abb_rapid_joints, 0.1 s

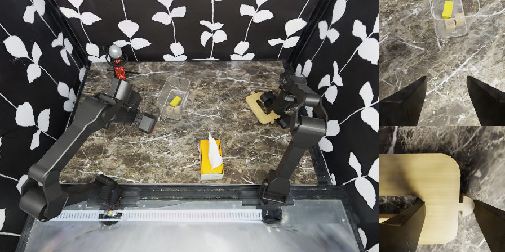R joints -13 114 80 -56 0 54, 355 -385 26, 0 0 -100, -92 -39 0, 49. L joints -25 67 66 -60 0 0, 253 185 200, 45 -21 -87, -43 -90 0, 45. Camera -152 -13 859, 49 1 -87, 0 -100 -1
T_ROB_R: MoveAbsJ [-13.0,114.1,80.2,-56.0,-0.1,53.7], vmax, fine, tool0;
T_ROB_R: g_MoveTo 48.6;
T_ROB_L: MoveAbsJ [-25.2,66.9,66.0,-59.7,0.0,0.1], vmax, fine, tool0;
T_ROB_L: g_MoveTo 44.7;

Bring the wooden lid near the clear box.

T_ROB_R: MoveAbsJ [-12.7,112.4,82.2,-59.7,-0.1,53.4], vmax, fine, tool0;
T_ROB_R: g_MoveTo 4.2;
T_ROB_L: g_MoveTo 44.6;
